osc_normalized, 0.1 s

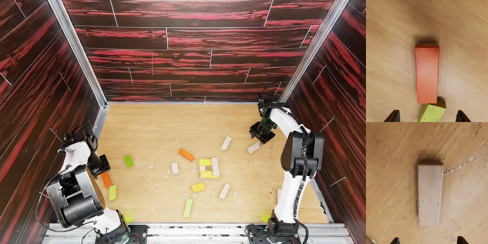R 406 -322 78, 0 -1 -100, -81 -58 0, 49. L 230 426 77, -1 0 -100, 51 -86 -1, 49. Camera -109 62 881, 62 0 -78, 0 -100 0

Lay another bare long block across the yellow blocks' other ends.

[0.001, 0.000, 0.002, 0.000, 0.000, 0.000, -0.12, 0.000, 0.000, 0.000, 0.000, 0.000, 0.000, -0.11]
